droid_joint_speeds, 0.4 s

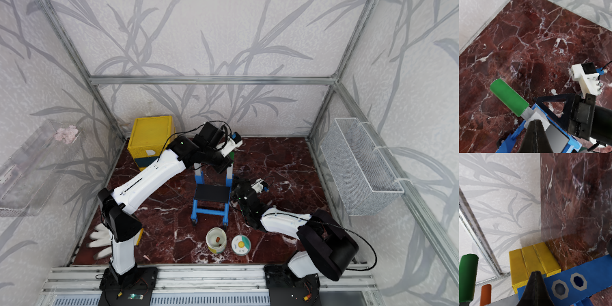R joints 41 83 31 31 25 104, 352 -100 157, 92 23 -31, -33 3 -95, 0. L joints -45 112 120 -58 6 8, 349 -69 279, 37 -53 -77, -82 -57 0, 0. Camera -119 -61 903, 63 -1 -77, -1 -100 1

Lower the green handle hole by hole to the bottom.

[-0.01, -0.01, 0.00, 0.00, -0.01, 0.00, 1.00, 0.00, -0.05, -0.19, 0.12, -0.01, 0.00, 1.00]
